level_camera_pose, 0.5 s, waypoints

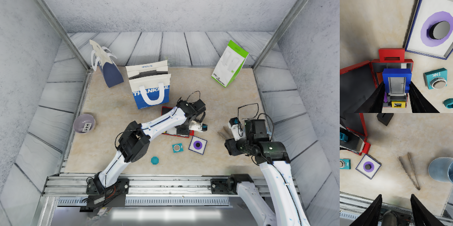R 287 705 177, -8 94 32, 97 0 25, 56. L 73 809 280, 3 100 0, -15 0 -99, 44. Camera 850, 0 90 43, 100 0 0
R572676294492594532597500525056 L518702320503600500485500401044

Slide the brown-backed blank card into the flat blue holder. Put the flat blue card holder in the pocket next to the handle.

R572676294492594532597500525057 L518703320502600500485500401000
